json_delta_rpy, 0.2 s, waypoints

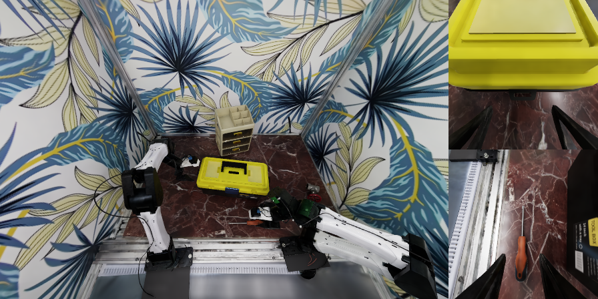R 109 -100 88, 4 60 -80, 100 -5 1, 53. L 359 198 120, -15 -69 -71, -98 21 0, 90. Camera -28 79 797, 62 -7 -78, -9 -100 2

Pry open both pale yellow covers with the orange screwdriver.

{"right": {"position": {"x": -1.0, "y": -8.5, "z": -11.5}, "rotation": {"roll": -2.8, "pitch": 0.9, "yaw": 0.0}, "grip": 0.55}, "left": {"position": {"x": 0.4, "y": 0.0, "z": 0.0}, "rotation": {"roll": -0.1, "pitch": -0.2, "yaw": 0.0}, "grip": 0.95}}
